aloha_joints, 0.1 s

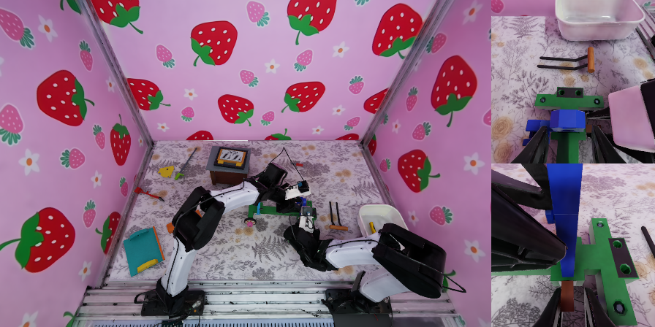R joints 54 86 20 14 49 40, 266 -159 41, 85 -12 -51, -12 -99 3, 23. L joints -44 121 87 -12 39 34, 308 -143 105, -7 -81 -58, -100 7 2, 42. Camera -122 61 885, 64 0 -77, -1 -100 -1
[-0.773, 2.112, 1.510, -0.213, 0.676, 0.589, 0.46, 0.942, 1.501, 0.356, 0.240, 0.861, 0.704, 0.25]

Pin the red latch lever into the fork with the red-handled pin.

[-0.774, 2.113, 1.521, -0.204, 0.696, 0.593, 0.45, 0.942, 1.495, 0.359, 0.262, 0.859, 0.704, 0.26]
